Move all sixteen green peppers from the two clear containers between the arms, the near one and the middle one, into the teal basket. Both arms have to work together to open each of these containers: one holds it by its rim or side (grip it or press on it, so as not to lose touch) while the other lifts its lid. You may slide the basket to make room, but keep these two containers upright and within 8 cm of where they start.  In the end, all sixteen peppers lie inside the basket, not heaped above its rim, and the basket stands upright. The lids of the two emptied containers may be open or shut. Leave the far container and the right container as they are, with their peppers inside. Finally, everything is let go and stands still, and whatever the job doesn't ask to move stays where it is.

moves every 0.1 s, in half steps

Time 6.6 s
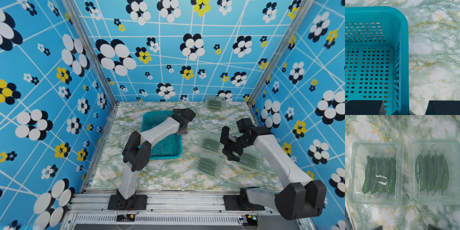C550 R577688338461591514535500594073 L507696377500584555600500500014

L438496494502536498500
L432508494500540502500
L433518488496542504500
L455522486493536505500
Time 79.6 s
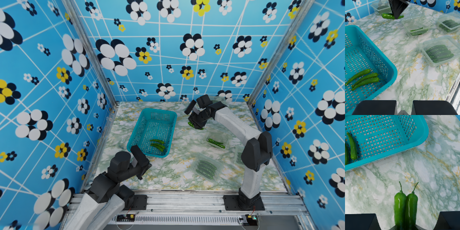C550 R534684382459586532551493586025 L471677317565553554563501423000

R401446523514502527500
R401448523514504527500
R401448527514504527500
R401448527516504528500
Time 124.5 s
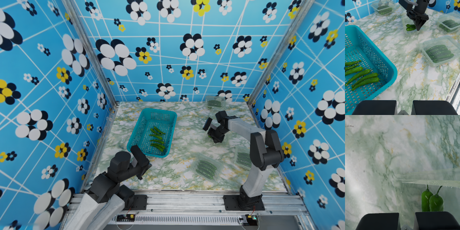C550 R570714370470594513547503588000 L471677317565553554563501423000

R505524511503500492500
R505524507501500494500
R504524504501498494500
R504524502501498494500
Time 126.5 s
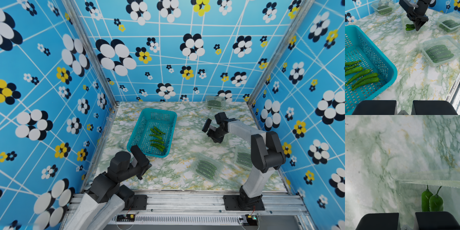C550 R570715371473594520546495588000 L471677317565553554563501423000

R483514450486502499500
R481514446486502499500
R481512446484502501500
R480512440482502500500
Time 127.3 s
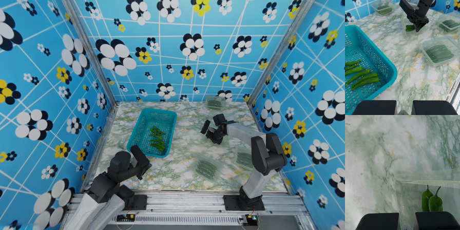C550 R568715370474594523546491588000 L471677317565553554563501423000

R485510440478504502500
R487510441478502502500
R487510443478502504500
R487510443478502504500
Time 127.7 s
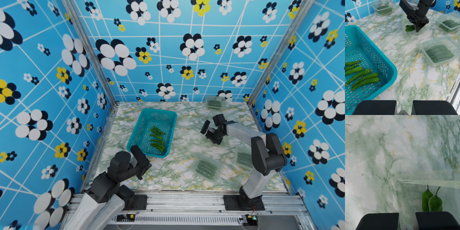C550 R567715369474594523546491588000 L471677317565553554563501423000

R489510447480502502500
R493510451480502502500
R496510457482502502500
R501510464484502501500
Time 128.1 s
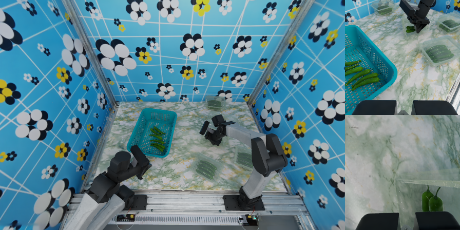C550 R566715367473594521547493588000 L471677317565553554563501423000

R503510466484500501500
R505510468486500501500
R505510468486500501500
R505510468486500501500
R505510470486500499500
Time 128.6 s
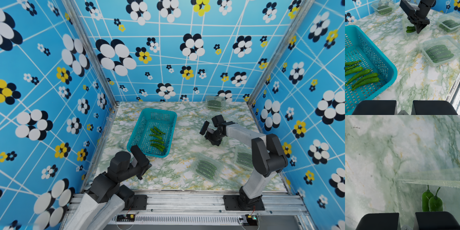C550 R565715367473594521547494588000 L471677317565553554563501423000

R505510470486500499500
R505510472486500499500
R505510472486500499500
R505510470486500499500
R505510472486500499500
R505510472486500499500
R505510472486500499500
R507510472486500499500
R507510472486500499500
R503510464486500499500
R500508458486500499500
R495508445486500499500
R493508441486500499500
R494510439488502499500
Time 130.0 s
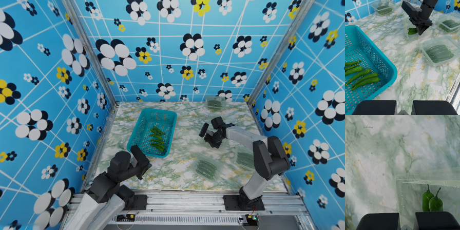C550 R563715362472594519547496588000 L471677317565553554563501423000

R495510443490502497500
R500510458490502495500
R501510464492502495500
R503510468492502495500
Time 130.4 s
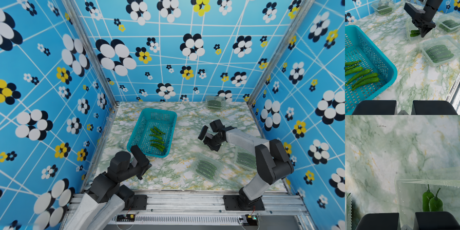C550 R561715357471594518547497588000 L471677317565553554563501423000

R503510466492502495500
R505510470492502495500
R505510470492502495500
R505510470492502495500
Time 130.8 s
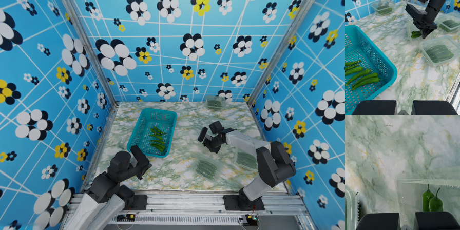C550 R560715354471594518547498588000 L471677317565553554563501423000

R505510468492502495500
R507510471492502495500
R508510477492502495500
R510510481492502495500
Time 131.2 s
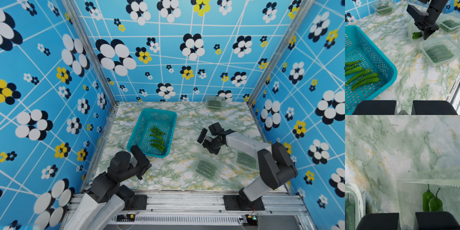C550 R559715352471594518547498588000 L471677317565553554563501423000

R511510485493502493500
R511510485493502493500
R511510485493502493500
R511510485495500493500
R511510485495500493500
R513510485493500493500
R513510487493500493500
R513510487492500495500
R513510487493500493500
R513510487493500493500
R513510487493500493500
R507502491492500495500
R503496494492500495500
R504494496493500493500
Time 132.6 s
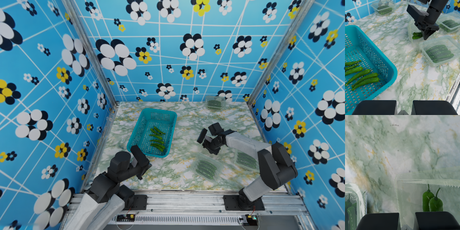C550 R559715351471594517547499588000 L471677317565553554563501423000

R504490498495500493500
R509488509497500494500
R512488519
R514488523
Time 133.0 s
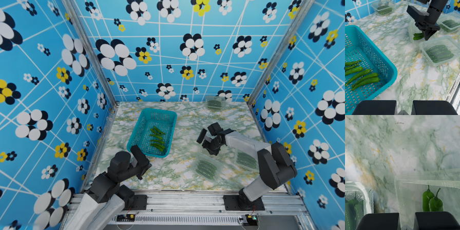C550 R558714349471595513547502588000 L471677317565553554563501423000

R515488530503500494500
R517486534504500496500
R517484536506498497500
R517486536508498497500
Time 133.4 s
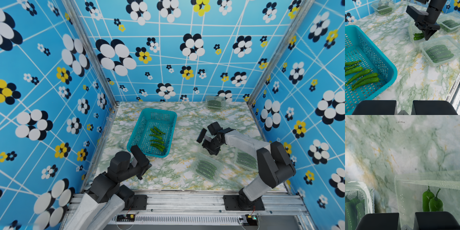C550 R558714349471595511547504588000 L471677317565553554563501423000

R515486538511498495500
R515486538511498495500
R515486538511500495500
R514488540511500495500
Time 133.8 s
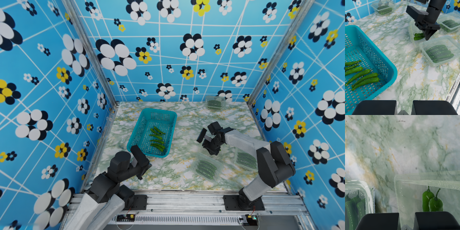C550 R559714349471595509547506588000 L471677317565553554563501423000

R514488540513498495500
R511490535513498495500
R507490533514500497500
R501490530514500499500
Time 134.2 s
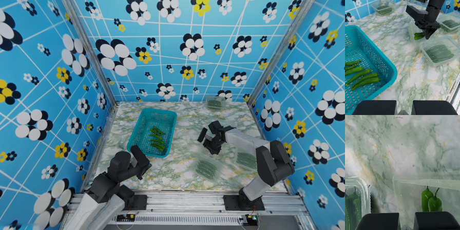C550 R560714349473596508547506588000 L471677317565553554563501423000

R499490528512500499500
R496490526512500501500
R492490523512500503500
R490492519510500505500
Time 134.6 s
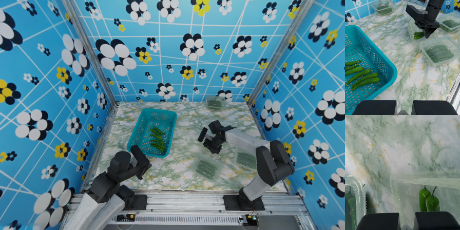C550 R562714351475596510547503588000 L471677317565553554563501423000

R488492517508500505500
R491492513506500505500
R493494507
R496496502
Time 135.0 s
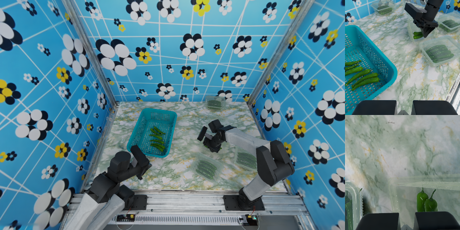C550 R561713353474596513547501588000 L471677317565553554563501423000

hold
hold
hold
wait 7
R502494500
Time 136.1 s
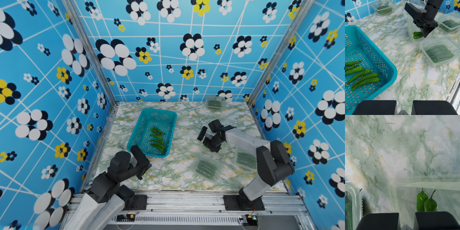C550 R561713353474595514547500588000 L471677317565553554563501423000

R504490504
R505486507
R505482511
R505482509
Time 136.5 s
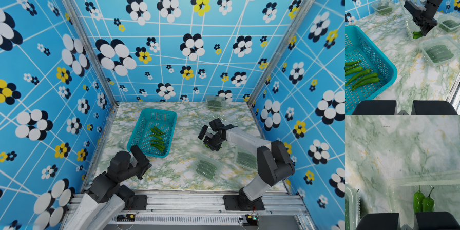C550 R561711355473595516548499588000 L471677317565553554563501423000

R508484505
R508490501494496497500
R508492499492496497500
R510496499492496497500
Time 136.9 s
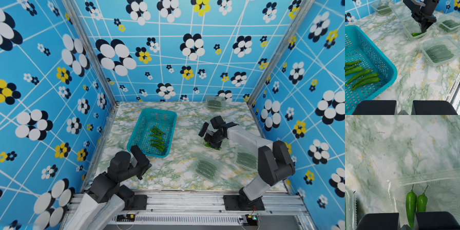C550 R562708358473594518548497588000 L471677317565553554563501423000

R510500499490496497500
R512504499490498497500
R510506501490496499500
R512510503488496499500
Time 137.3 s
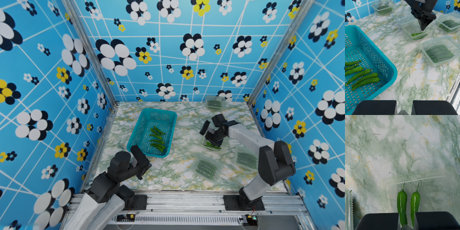C550 R563706360473594519548496587000 L471677317565553554563501423000

R512512503488496499500
R511512507488496497500
R511512507486496497500
R511490507488492501500
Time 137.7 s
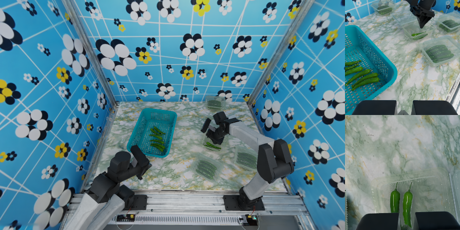C550 R565705363473594520549496587000 L471677317565553554563501423000

R516470505489490505500
R521462512491486507500
R522462520493484509500
R513482507491486507540
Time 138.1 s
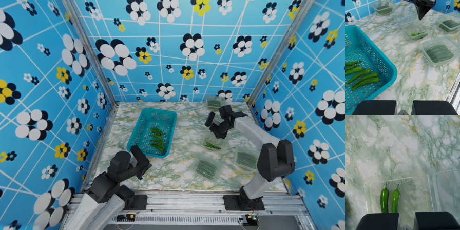C550 R569695370469592523546494588005 L471677317565553554563501423000

R505506492486488503540
R496526478482490500540
R494528477482492500522
R494524483484494501507
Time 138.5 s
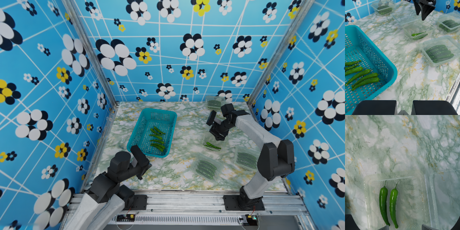C550 R570695370467592521544495590053 L471677317565553554563501423000

R495524486486496501500
R497520488488496499500
R497508494494498499500
hold
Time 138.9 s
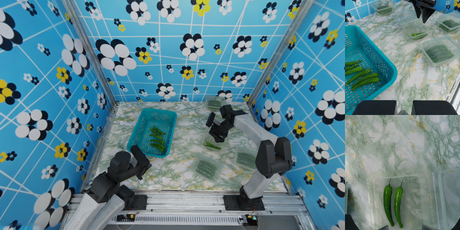C550 R569698368467593515543501590053 L471677317565553554563501423000

R496498502
hold
hold
hold
R494506497486496503495
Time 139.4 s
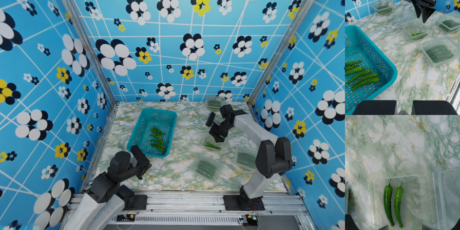C550 R569697368467593514543501590053 L471677317565553554563501423000

R489514491474492504495
R483520484461488506493
R483522470453486506500
R489528467463488505500
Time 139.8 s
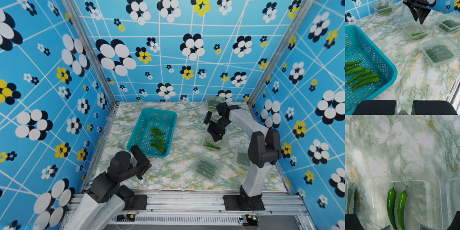C550 R566701369464593498538517591046 L471677317565553554563501423000

R495532469478492502500
R501522472488496501500
R502514478492498501500
R502514480492498499500
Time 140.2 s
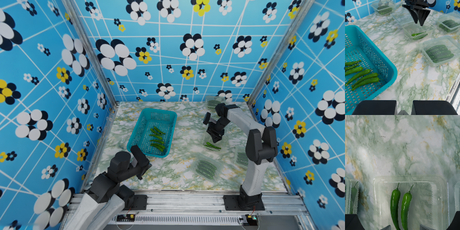C550 R566702368463593493536521591046 L471677317565553554563501423000

R502514480492498499500
R502514480492500499500
R504514480494500499500
R504524482494500499500
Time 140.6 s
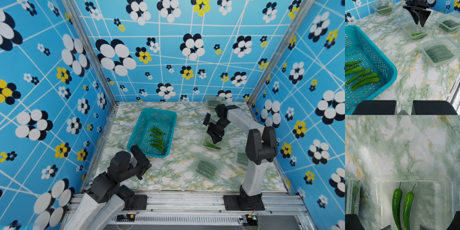C550 R566704366463593490536524590046 L471677317565553554563501423000

R501530490
R498530500
R495532510
R495534512508500501500
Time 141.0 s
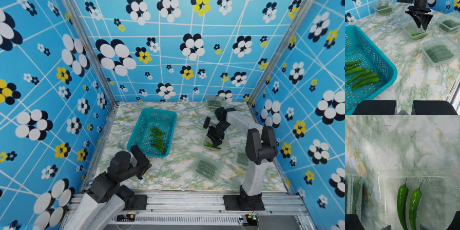C550 R567708362464592486536527589046 L471677317565553554563501423000

R493534513510500501500
R493532513510500501500
R491528515510500501500
R490524519510500503500
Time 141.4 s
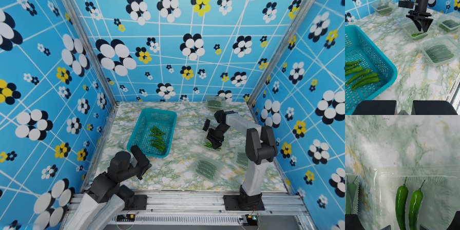C550 R567712361464592486536528589046 L471677317565553554563501423000

R488522519510500501500
R490518517510500501500
R491518515508500501500
R491518515508502501500
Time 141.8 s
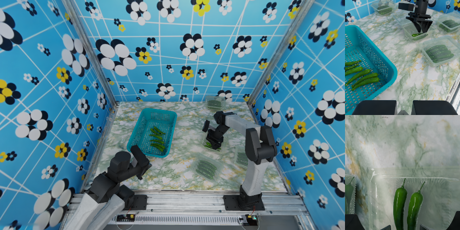C550 R567714361464592487535527590046 L471677317565553554563501423000

R493518515508502501500
R493518515508502501500
R493516515512502499500
R492516517514502497500
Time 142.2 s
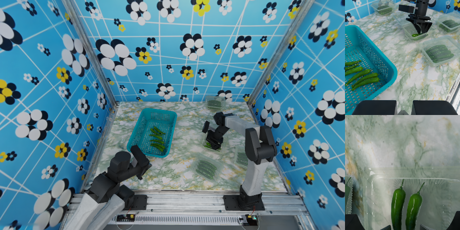C550 R567717361464592487535526590046 L471677317565553554563501423000

R492512517523502494500
R492510519529502493500
R492508519527502492500
R494506520519504494500
